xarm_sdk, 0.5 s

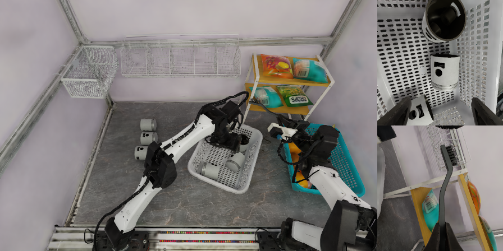R 388 -309 274, 93 37 -5, 17 -31 94, 8. L 339 -120 135, 2 -39 -92, -51 -79 33, 75. Camera -120 39 852, 63 2 -78, 1 -100 -2
right.set_servo_cartesian([388.5, -308.9, 273.6, 92.8, -20.5, 111.0])
right.set_gripper_position(76)
left.set_servo_cartesian([339.1, -120.3, 134.8, 160.4, -12.5, -28.5])
left.set_gripper_position(690)

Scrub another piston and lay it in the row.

right.set_gripper_position(0)
left.set_servo_cartesian([339.7, -130.3, 131.7, 158.9, -13.5, -28.9])
left.set_gripper_position(680)
